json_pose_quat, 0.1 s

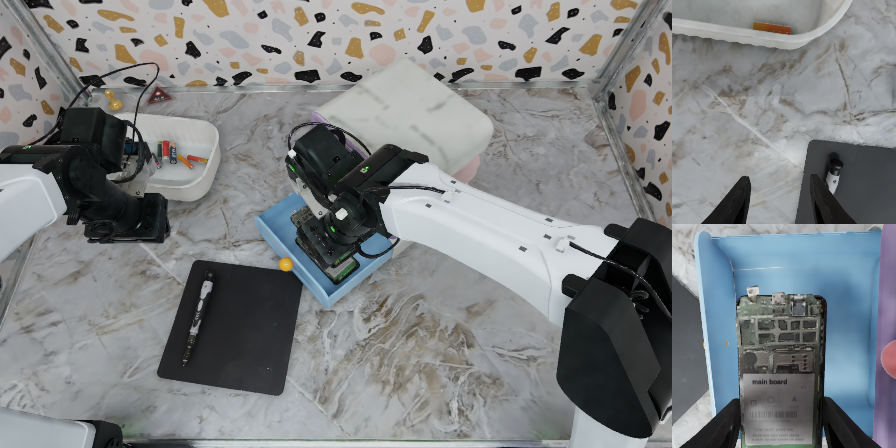R 318 17 107, 25 21 -94, 64 -77 0, 56. L 330 305 103, 25 0 -97, 1 -100 0, 44. Camera 7 -5 697, 50 3 -87, 3 -100 -2
{"right": {"position": [0.318, 0.017, 0.107], "rotation": [0.056, -0.927, -0.336, -0.157], "gripper": 0.056}, "left": {"position": [0.330, 0.305, 0.103], "rotation": [0.001, -0.992, -0.007, -0.128], "gripper": 0.044}}

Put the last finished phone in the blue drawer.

{"right": {"position": [0.333, 0.021, 0.089], "rotation": [0.068, -0.914, -0.355, -0.183], "gripper": 0.046}, "left": {"position": [0.329, 0.305, 0.103], "gripper": 0.043}}
